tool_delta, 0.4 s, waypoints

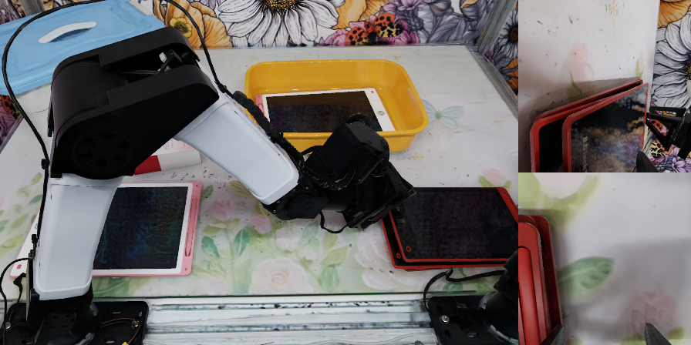R 474 523 355, 5 96 27, 100 -5 2, 59. L 226 500 386, 80 52 30, 54 -84 4, 49. Camera 547, -1 75 67, 100 1 0

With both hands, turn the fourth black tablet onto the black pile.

R502502494501500500501 L518493487503512504501
